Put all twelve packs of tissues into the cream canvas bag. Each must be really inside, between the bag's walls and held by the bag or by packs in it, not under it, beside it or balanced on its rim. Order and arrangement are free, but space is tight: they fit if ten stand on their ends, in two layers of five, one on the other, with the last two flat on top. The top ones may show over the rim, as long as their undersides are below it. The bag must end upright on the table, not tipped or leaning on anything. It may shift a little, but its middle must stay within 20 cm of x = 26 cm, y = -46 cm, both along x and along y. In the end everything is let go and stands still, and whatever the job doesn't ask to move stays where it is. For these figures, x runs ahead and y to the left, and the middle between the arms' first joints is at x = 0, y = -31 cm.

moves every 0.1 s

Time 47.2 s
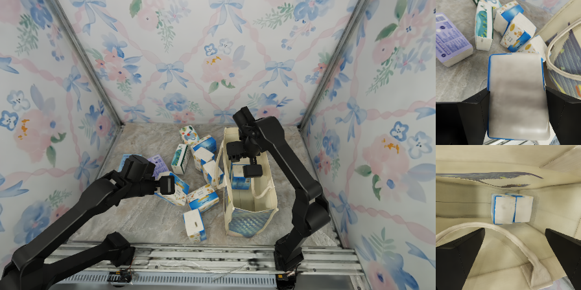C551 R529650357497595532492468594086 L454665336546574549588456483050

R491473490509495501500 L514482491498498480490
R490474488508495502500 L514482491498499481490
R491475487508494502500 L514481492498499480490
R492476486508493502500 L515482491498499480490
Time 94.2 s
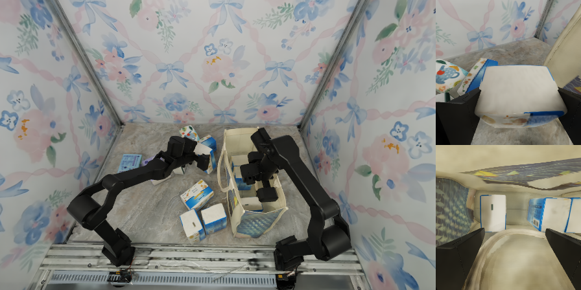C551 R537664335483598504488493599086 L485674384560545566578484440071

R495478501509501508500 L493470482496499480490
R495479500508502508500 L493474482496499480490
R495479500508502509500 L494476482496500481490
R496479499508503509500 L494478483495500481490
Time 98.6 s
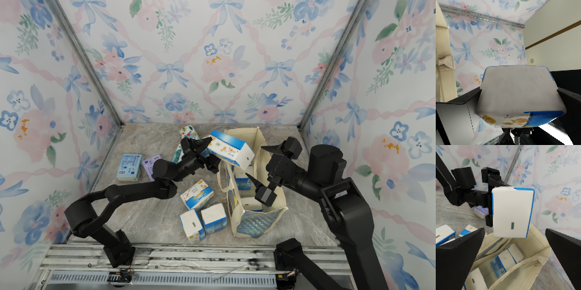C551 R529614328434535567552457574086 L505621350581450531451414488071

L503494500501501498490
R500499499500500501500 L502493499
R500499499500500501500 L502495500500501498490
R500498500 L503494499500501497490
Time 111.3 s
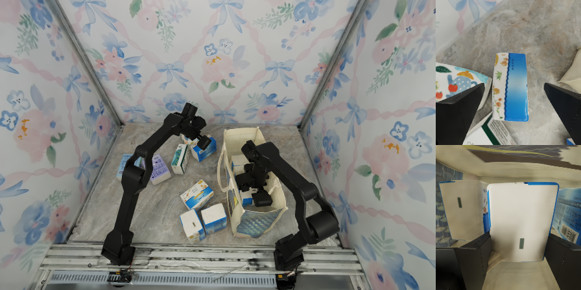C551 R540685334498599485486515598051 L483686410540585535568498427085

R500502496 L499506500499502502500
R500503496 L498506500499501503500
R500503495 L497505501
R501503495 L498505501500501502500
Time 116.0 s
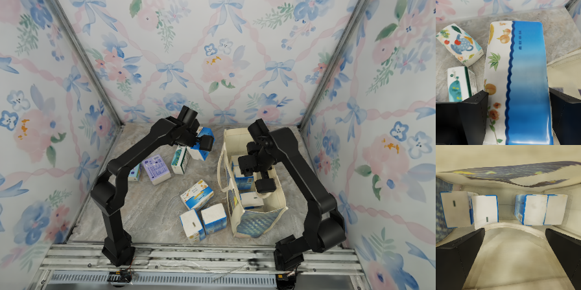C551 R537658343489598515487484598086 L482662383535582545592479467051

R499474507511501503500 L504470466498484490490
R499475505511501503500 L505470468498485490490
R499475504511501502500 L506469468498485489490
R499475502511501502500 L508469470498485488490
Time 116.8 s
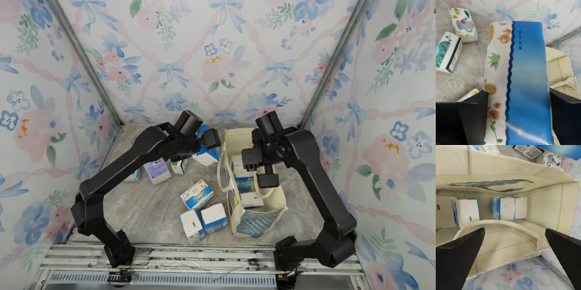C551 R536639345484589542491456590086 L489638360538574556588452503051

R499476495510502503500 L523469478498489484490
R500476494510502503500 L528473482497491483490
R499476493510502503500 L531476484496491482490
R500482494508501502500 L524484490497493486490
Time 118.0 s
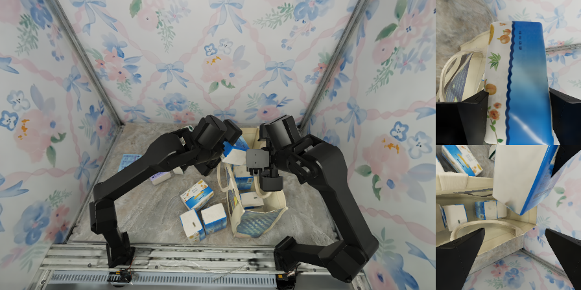C551 R535622339480574564499435576086 L512624349554560560554421530051

R500489496504500501500 L512497498496498491490
R500491496503500501500 L510497497496498492490
R501491496503501501500 L509498498496498493490
R501492497503501501500 L509498499495497492490
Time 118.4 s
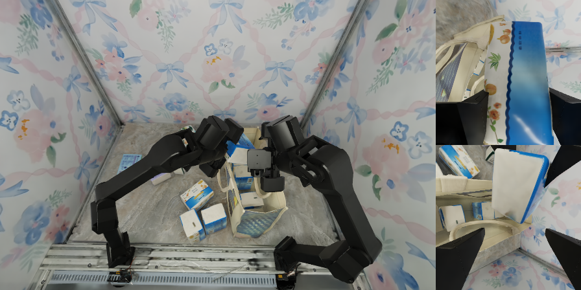C551 R535618338479571567499431573086 L516623348558557559544418537051

R500491496504500502500 L511497499494497491490
R501493497 L508498500496498493490
R501494498502501501500 L507498500496498493490
R501494497502500501500 L507498499496498492490
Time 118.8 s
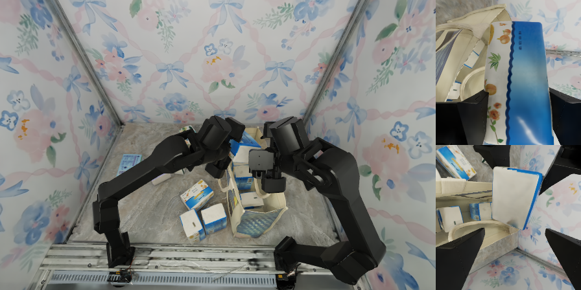C551 R536615337478568570501429570086 L519622348561554557533416544051

R501494497 L507497499495499492490
R501494498502500501500 L507497500496499493490
R500496499 L505498499497499495490
R500497499502500500500 L504499500496498495490
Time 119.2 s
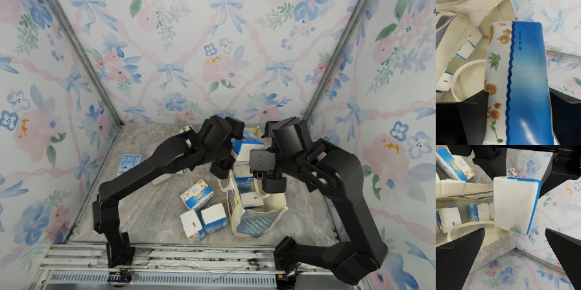C551 R536614336478567571501427569086 L522622348565552555525417549051

R501496498 L505498500496499495490
R501495498502501501500 L505497500496499494490
R500495498 L505498500496499494490
R501495498502500501500 L504498500496499494490
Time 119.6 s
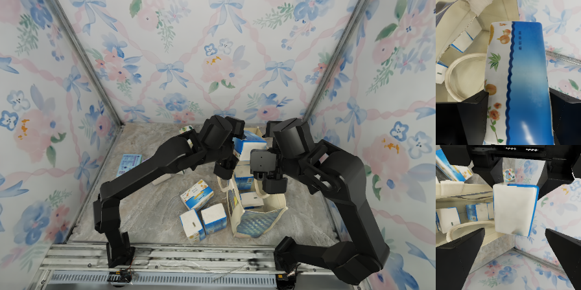C551 R536612335478565573502426567086 L524621348568550554518418554051

R501496498 L503498500497499495490
R501497499 L504498500496499495490
R500495498502500501500 L504498499496499494490
R501495498 L505498500495499494490
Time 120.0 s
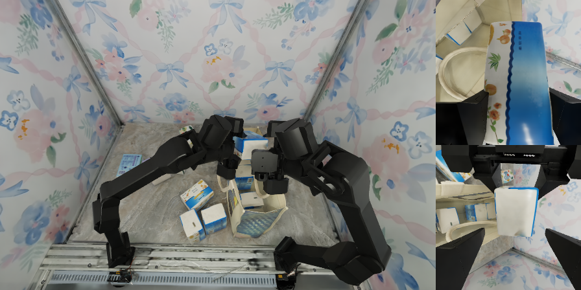C551 R536611335477564573502425566086 L525621348570548553512420558051

R500496498502500501500 L505498500495499494490
R501495498 L505497500496499494490
R501496498 L504499500497499495490
R501497499 L501498500498499498490
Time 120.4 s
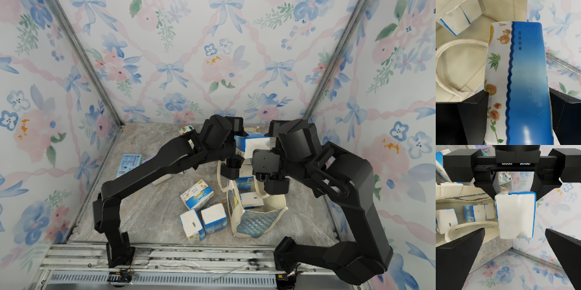C551 R536609334476562575503424564086 L527620348573546551504423563051

hold
hold
hold
hold
R499504505
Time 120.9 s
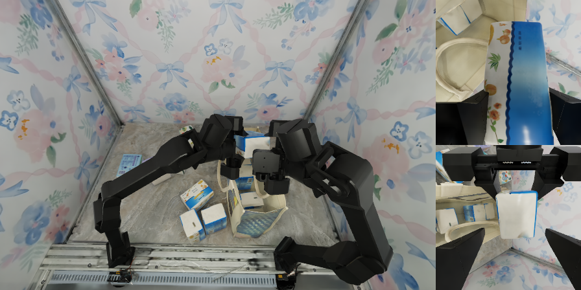C551 R536609334477562575504424564086 L527620348573546551504423564051

R499506510
R499508513
R499508512501500500500
R499508512
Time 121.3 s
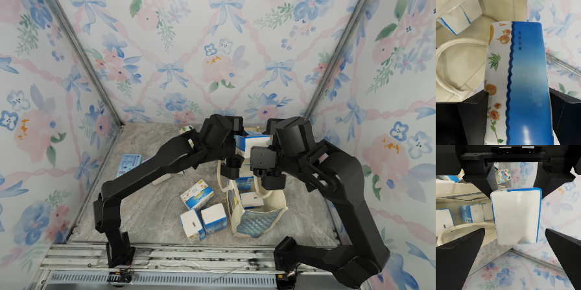C551 R536612339477562575504423564086 L527620348572546551504423564051

R500508512
R500508512
R499507510
R499505507
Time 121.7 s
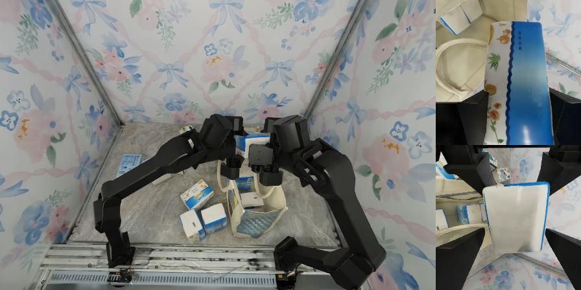C551 R536615343477562575504423564086 L527620348572546551504423564051

R500504506
R501502503500499500460
R500501501500499500460
R500500500500500500460
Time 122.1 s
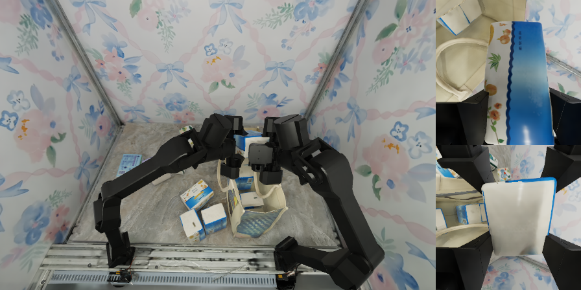C551 R536616345476562575503424564052 L527619348572546552503423564051

R500500500500500500460
R500499500501500500460
R500499499501500500460
R500500500500500500460
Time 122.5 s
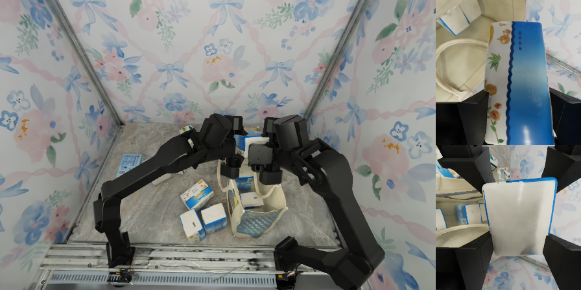C551 R536616344476562575503423564051 L527619348572546552503423563051

L500501500500500500536
L500500500500500499536
L500501500500500500533
L500500500500500500512
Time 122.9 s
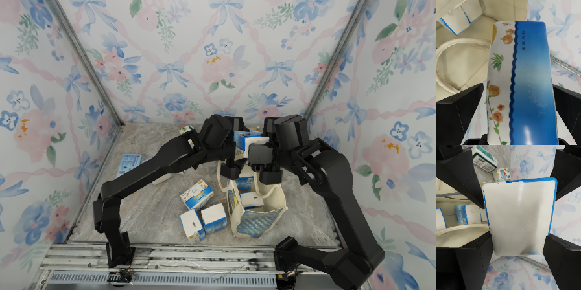C551 R536616345476562575503423564051 L527620348573546551504423564087

hold
hold
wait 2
R500502500 L495497497
R500503500 L491495494
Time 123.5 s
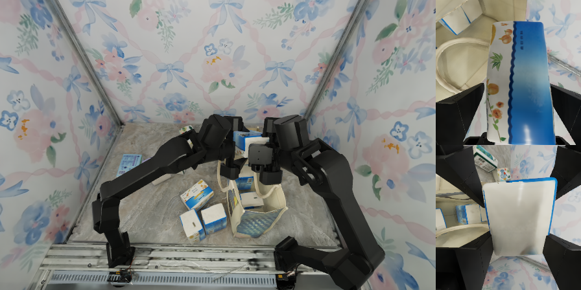C551 R536617344476562575503423564051 L526619347573546551503423564086

R500503500499500499490 L488494491501501501500
R500503500 L488495492
R500503500 L489496492
R500504500499500499490 L488495493
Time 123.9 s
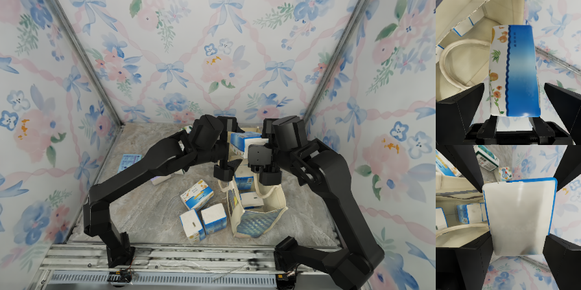C551 R536618344477563574502424565051 L521617344573546551505422563086

R501503500 L488494492
R501503500499500499490 L489495492500501501500
R500506500498500499490 L488498493501503504500
R500509500497500498490 L487502493502505506500
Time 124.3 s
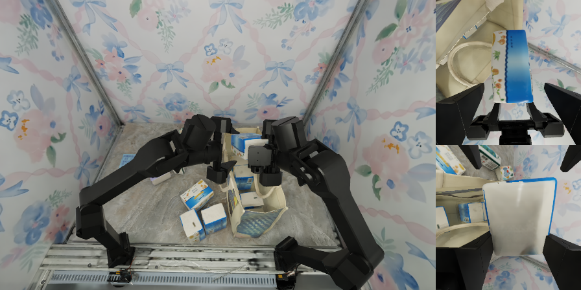C551 R536619344478564573502425566051 L516615341573547550508422562086

R501511500496500497490 L487504493502506507500
R501512500496500497490 L487504494502506506500
R500509500497500498490 L491502496502504504500
R501510500498501498490 L491505497502505506500
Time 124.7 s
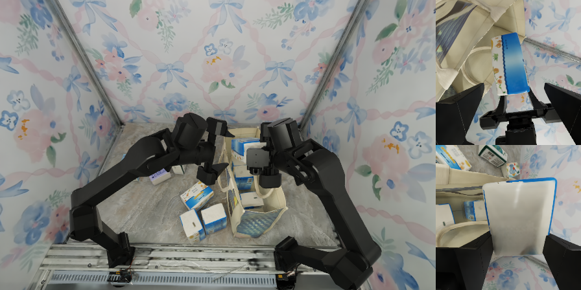C551 R536623344480568570499428570051 L512616339573552545519422559086

R501512500497500498490 L491510497503507508500
R501515500495500497490 L489511497504508509500
R501511500497500497490 L493508498502506506500
R501511499497500497490 L494509499502506506500
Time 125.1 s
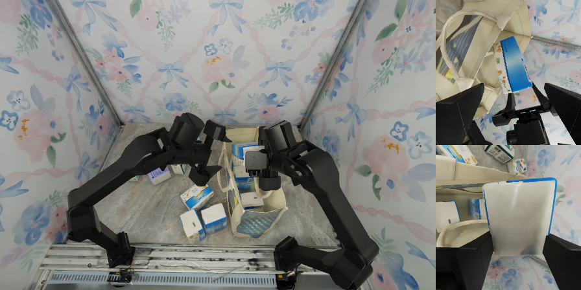C551 R537628344482572567498431573051 L508620338571557541532422554086

R501513500496500497490 L493512499503507508500
R501514500495500497490 L491514499503508509500
R500511500496500498490 L494510499502506506500
R501511499497500498490 L495509500502506506500
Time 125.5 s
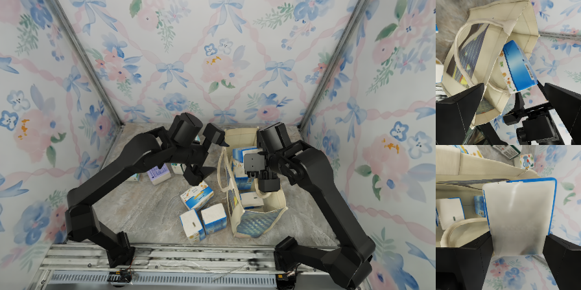C551 R537633344485576563495436576051 L505624338569563536544424548086

R501512499496500498490 L494511499503507507500
R501514499495500497490 L493514500503508508500
R501511500497500498490 L495512500502506506500
R501512499496500498490 L495511501502506506500
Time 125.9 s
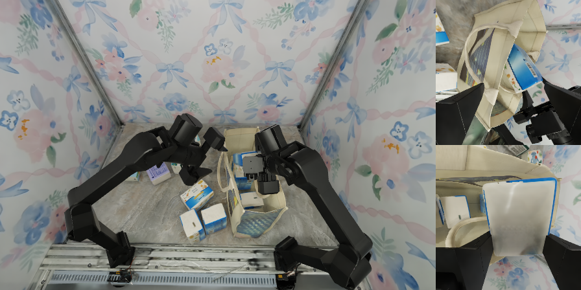C551 R537637343487579559494440579051 L503628338567567532555427541086

R501512499495500498490 L495513501502507507500
R501513499495500497490 L493514500502509508500
R501511499496499498490 L495513500502507506500
R500511499496499498490 L496512501502506506500
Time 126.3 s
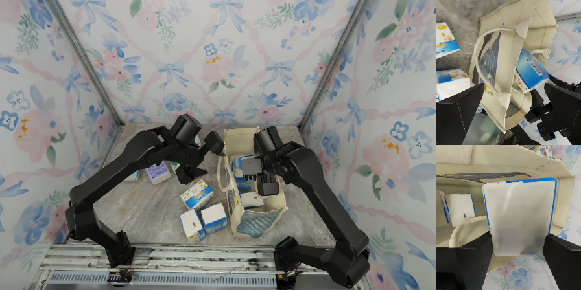C551 R538642343489583554492445583051 L501633338563573526566432532086

R501511499496500498490 L495514501502507507500
R501513498495500498490 L494514501502508507500
R501511498496500498490 L495513501502507506500
R501510498496500498490 L496512501502507505500
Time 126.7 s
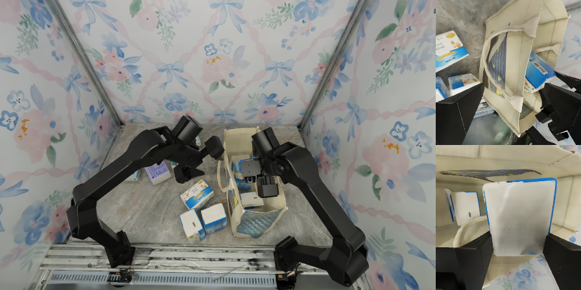C551 R538646342491587549490450586051 L498638338559577522574437523086

R501510498495500499490 L495513501502507506500
R501511498495500499490 L495515501502508507500
R501509499496500499490 L495513501502506506500
R500509498496499499490 L496513501502507505500
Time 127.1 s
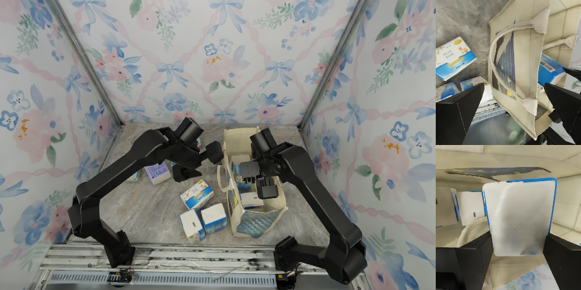C551 R539649341493589544490455589051 L496643338555581519581442513086

R501510498495499499490 L495514501502507506500
R501511498494500498490 L495515501502508506500
R501509498495500498490 L495513502501507506500
R500508498496500499490 L495514501501507506500
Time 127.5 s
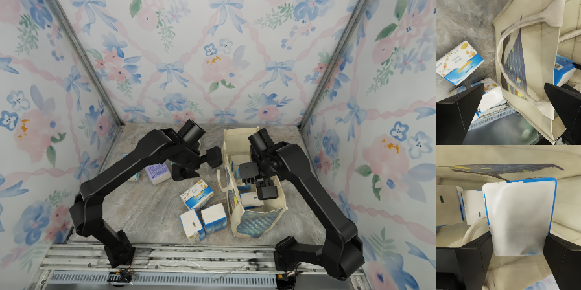C551 R539653340494592538488461591051 L494648339550585515586449504086

R500508498496500500490 L495514501502507506500
R501508498495500499490 L495515501502507506500
R501507498496499499490 L496513502501507505500
R501507498496499499490 L496513501501507505500
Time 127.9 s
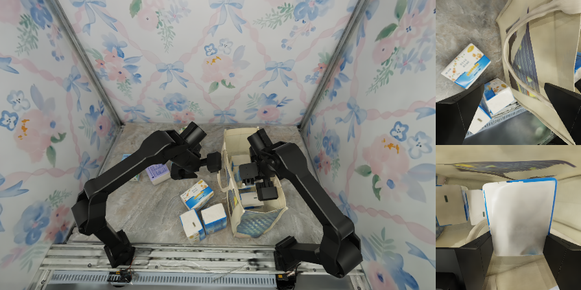C551 R539656340495594533488467593051 L492653339545588512589455494086

R501508497495500499490 L495515502502507506500
R500508497495500499490 L495515501502508506500
R501507498495500500490 L495514501501507505500
R501508499495500500490 L495514502501507505500
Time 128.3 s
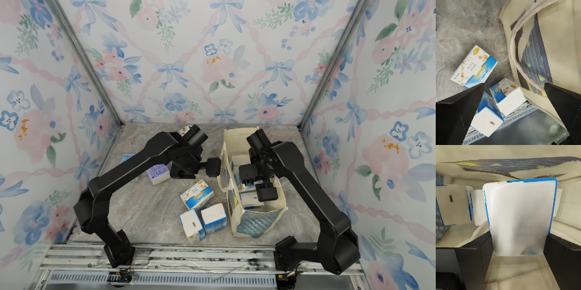C551 R540659339495596527488473595051 L490659339540591509591462483086

R500509500495500499490 L495515502501507506500
R500509499495499499490 L496515502501508506500
R500509499495500500490 L495514501501507505500
R500508501496500500490 L495514501501507505500
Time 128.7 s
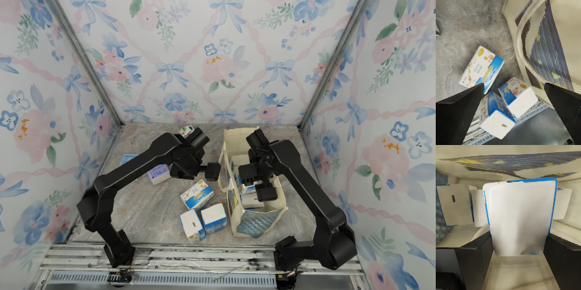C551 R540662339496598521487479597051 L488664340534594506591468474086

R500509503496500499490 L495515502501507506500
R500510503495500499490 L496514502501508506500
R499510503495500500490 L495515502501508506500
R499508502496500500490 L496511501501505504500
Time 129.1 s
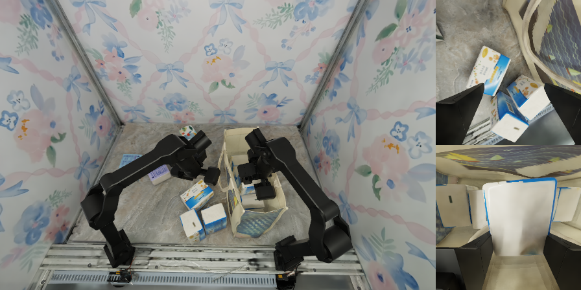C551 R540665340496599515488484598051 L487670340528596504590475463086

R499508503497499500490 L496512501501505504500
R500509504496499499490 L496513501501507505500
R500511505495500499490 L495515502501508505500
R499510505495500499490 L495515502501508505500
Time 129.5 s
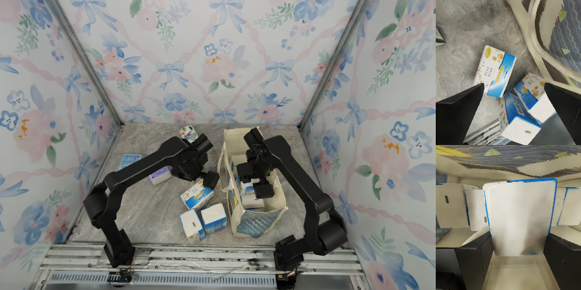C551 R539669342497599510487490599051 L485675341523597503587481455086

R499508504497500500490 L496512501500506504500
R499507504497500500490 L497512501500506505500
R499508504496500499490 L497513502501507505500
R499509505496500499490 L495514502501507506500
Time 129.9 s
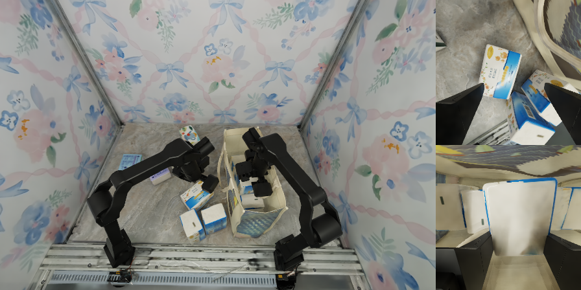C551 R539672343498600505487495599051 L484680341517599501583487447086

R500509504496500499490 L495514502501507505500
R499507503497500500490 L496511502500506504500
R499507503497500500490 L496511501500505504500
R499508503497499500490 L497510502500505504500
